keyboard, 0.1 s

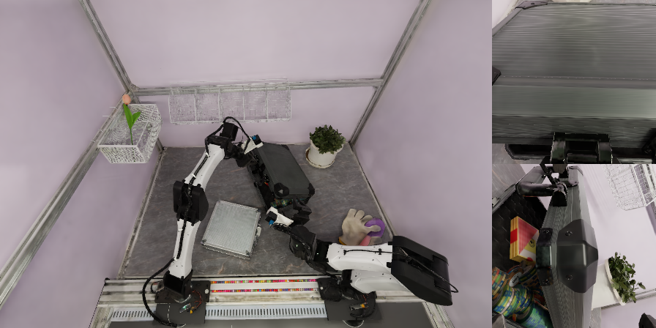R 144 724 374, -10 12 99, 47 -87 15, 92. L 8 719 609, 67 71 22, 32 -1 -95, 36. Camera 890, -3 78 63, 100 3 0

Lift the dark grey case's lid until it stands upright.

L> a1 f2 x8
